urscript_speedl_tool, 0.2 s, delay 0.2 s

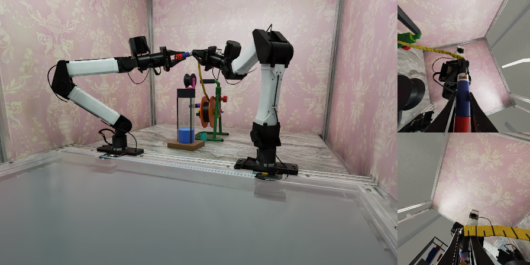R -18 -160 1113, -85 -35 39, -14 87 47, 15. L -72 -141 1065, 93 -20 30, -13 -96 -25, 22. Camera 273, 0 19 98, 100 0 0

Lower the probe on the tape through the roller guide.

speedl(in_tool([-0.019, 0.002, 0.005, 0.02, -0.07, 0.02]), a=5) # right
rq_move(255) # right
speedl(in_tool([0.008, 0.004, 0.002, -0.02, -0.04, -0.08]), a=5) # left
rq_move(254) # left
